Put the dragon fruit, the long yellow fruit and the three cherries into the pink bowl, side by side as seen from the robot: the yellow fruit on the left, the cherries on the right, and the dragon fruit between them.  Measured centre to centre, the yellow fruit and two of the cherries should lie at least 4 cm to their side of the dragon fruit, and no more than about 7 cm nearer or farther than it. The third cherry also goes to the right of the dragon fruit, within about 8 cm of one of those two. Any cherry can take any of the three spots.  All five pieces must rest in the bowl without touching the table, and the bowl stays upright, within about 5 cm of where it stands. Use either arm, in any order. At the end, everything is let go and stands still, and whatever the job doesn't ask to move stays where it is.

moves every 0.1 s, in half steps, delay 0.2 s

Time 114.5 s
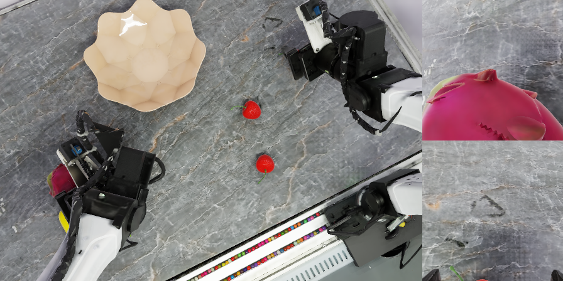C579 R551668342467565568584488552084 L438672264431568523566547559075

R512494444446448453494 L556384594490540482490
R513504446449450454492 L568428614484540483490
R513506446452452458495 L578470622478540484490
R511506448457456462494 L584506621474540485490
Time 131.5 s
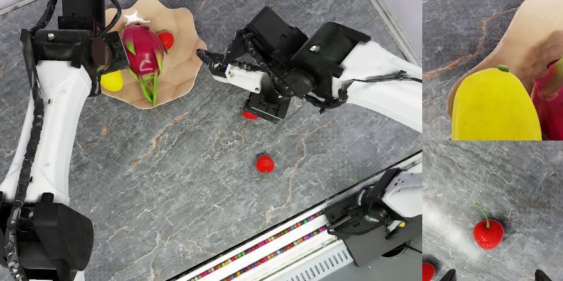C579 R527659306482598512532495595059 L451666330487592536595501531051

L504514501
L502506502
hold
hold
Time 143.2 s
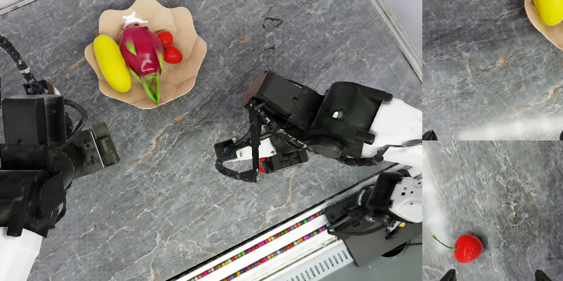C579 R528659281473596501472491595059 L449646280489592537596500529093

R532504487502498489500
R527504494502500491500
R522504497502500491500
R522504497502500491500
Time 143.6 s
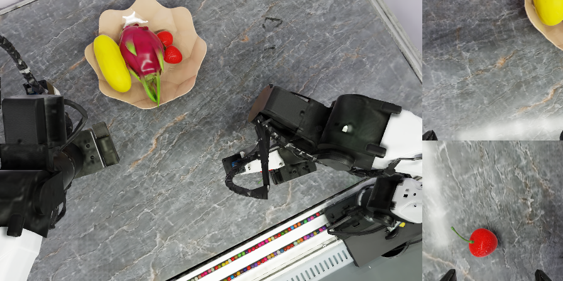C579 R531659277475597500468491594059 L449646280489592537596500529093

R520502498502500491500
R520502498502500491500
R518502498501500494500
R514500499
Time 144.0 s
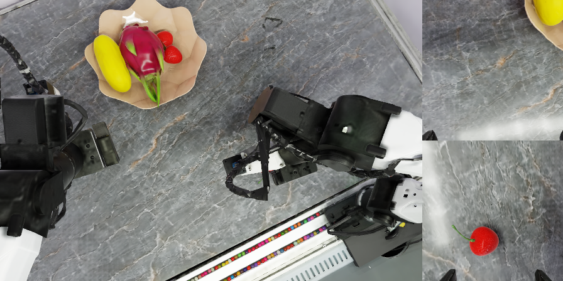C579 R531659277475597501468491594059 L449646280489592537596500529093

R508500500
R504502501
hold
hold
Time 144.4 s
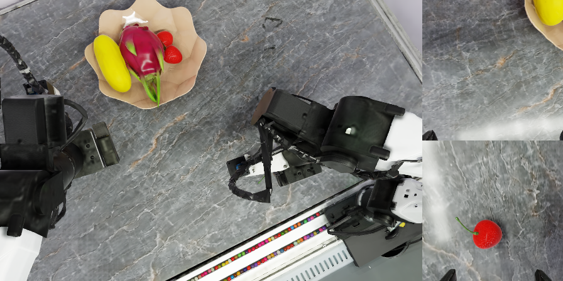C579 R534659277478598501467492594059 L449646280489592537596500529093

hold
R489510505503500505500
R477520509505500511500
R479542507505500511500
R479558509505498511500
R483566506504498507500
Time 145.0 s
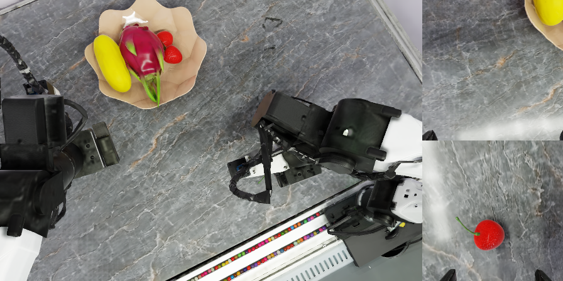C579 R534662277478598501467492594059 L449646280489592537596500529093

R483568506503498505500
R479558507501498506500
R477550507501500506500
R477536507502500508500
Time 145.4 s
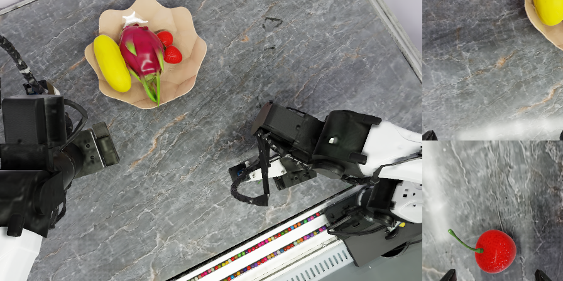C579 R536673276480598501466492594059 L449646280489592537596500529093

R477528507502500508500
R483520506501500506500
R484518503
R488512503
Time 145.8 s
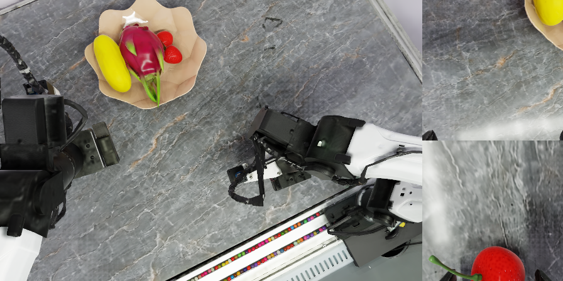C579 R535680276480598501466492594059 L449646280489592537596500529093

R488508503
R488504503
R488502503
R490502502
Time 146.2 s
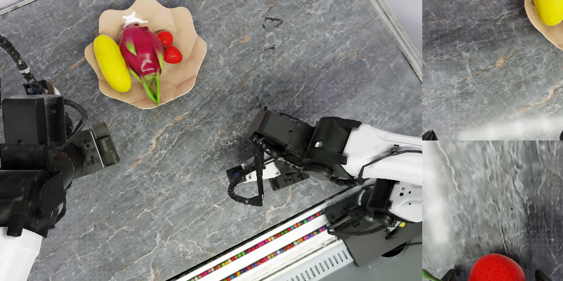C579 R535681276479598501466492594059 L449646280489592537596500529093

R490504502
R492502502
R494500501
R496498499
